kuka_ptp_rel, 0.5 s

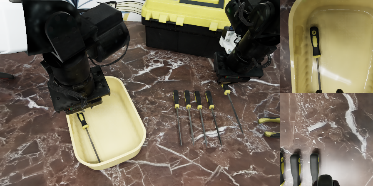R joints 14 99 70 -46 2 13, 361 -220 77, 26 4 -97, 0 -100 -4, 14. L joints -44 92 73 -65 -14 -70, 247 121 116, 21 10 -97, 44 -90 0, 18. Camera -9 -10 481, 63 3 -78, 3 -100 -1

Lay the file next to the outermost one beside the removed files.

R: PTP_REL {A1 -0.07, A2 -0.15, A3 -0.31, A4 0.48, A5 0.08, A6 0.09}
R: GRIP(0.0)
L: PTP_REL {A1 0.03, A2 0.22, A3 0.02, A4 -0.31, A5 -0.40, A6 -0.32}
